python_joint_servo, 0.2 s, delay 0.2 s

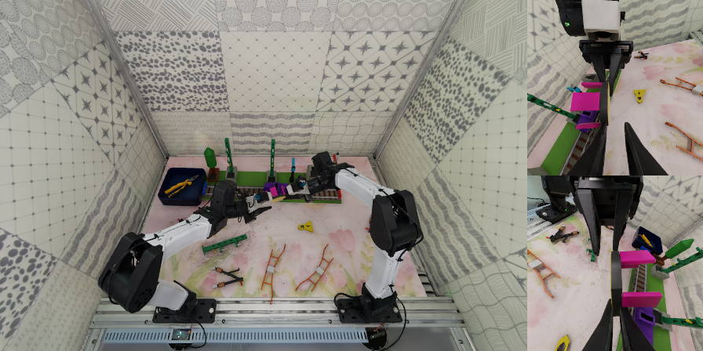R joints 17 110 85 -45 -58 -92, 351 -42 175, -8 87 -48, 89 29 36, 10. L joints -29 81 44 9 33 38, 306 31 190, 38 -84 -38, -91 -26 -33, 24. Camera -135 44 878, 64 0 -76, 0 -100 0
right.servo_j([0.301, 1.913, 1.484, -0.789, -1.017, -1.601])
right.gripper.move(0.010)
left.servo_j([-0.509, 1.416, 0.770, 0.162, 0.569, 0.671])
left.gripper.move(0.024)

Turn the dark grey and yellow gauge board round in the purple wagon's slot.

right.servo_j([0.304, 1.915, 1.491, -0.806, -1.021, -1.615])
right.gripper.move(0.000)
left.servo_j([-0.525, 1.460, 0.806, 0.208, 0.535, 0.648])
